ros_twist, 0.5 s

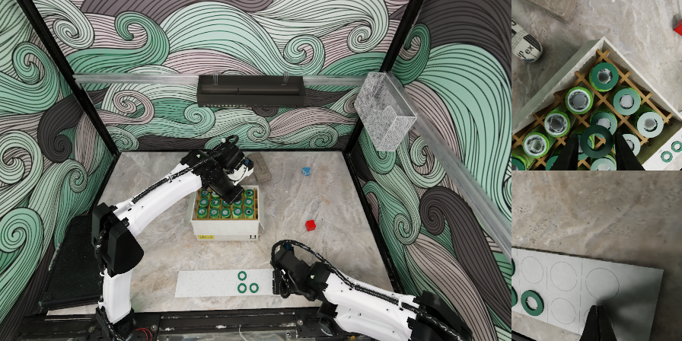R 118 -161 17, 25 30 -92, 8 -95 -29, 0. L 347 -17 191, 26 -27 -93, -72 -70 0, 30. Camera -117 -58 865, 65 -4 -76, -3 -100 2

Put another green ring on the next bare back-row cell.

right_twist: {linear: {x: -0.001, y: 0.000, z: 0.000}, angular: {x: 0.00, y: 0.00, z: 0.00}}
right_gripper: {position: 0.000}
left_twist: {linear: {x: 0.020, y: -0.001, z: -0.017}, angular: {x: 0.00, y: 0.00, z: 0.01}}
left_gripper: {position: 0.028}
